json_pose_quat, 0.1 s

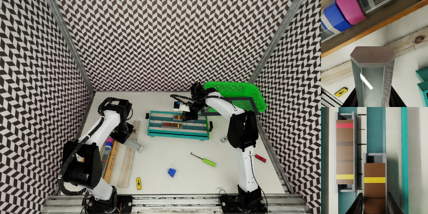R 434 -67 99, 4 46 -89, 100 -9 0, 30. L 276 258 127, 3 2 -100, 86 -50 1, 37. Camera -129 80 883, 63 -1 -77, -1 -100 1
{"right": {"position": [0.434, -0.067, 0.099], "rotation": [0.161, -0.717, -0.655, -0.176], "gripper": 0.030}, "left": {"position": [0.276, 0.258, 0.127], "rotation": [0.004, -0.867, -0.498, -0.017], "gripper": 0.037}}

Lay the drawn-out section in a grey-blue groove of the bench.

{"right": {"position": [0.435, -0.068, 0.095], "rotation": [0.156, -0.717, -0.656, -0.177], "gripper": 0.017}, "left": {"rotation": [0.005, -0.866, -0.499, -0.017], "gripper": 0.025}}
